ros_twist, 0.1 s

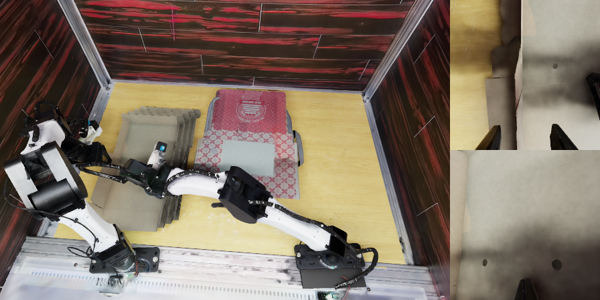R 309 276 24, 69 34 -64, -7 -85 -52, 0. L 299 412 93, 19 -26 -95, -6 -97 26, 41. Camera -173 2 889, 54 0 -84, -2 -100 -1

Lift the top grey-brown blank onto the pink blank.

right_twist: {linear: {x: 0.002, y: 0.002, z: -0.007}, angular: {x: 0.00, y: 0.00, z: 0.00}}
right_gripper: {position: 0.000}
left_twist: {linear: {x: -0.020, y: -0.008, z: -0.036}, angular: {x: 0.00, y: 0.00, z: 0.00}}
left_gripper: {position: 0.040}
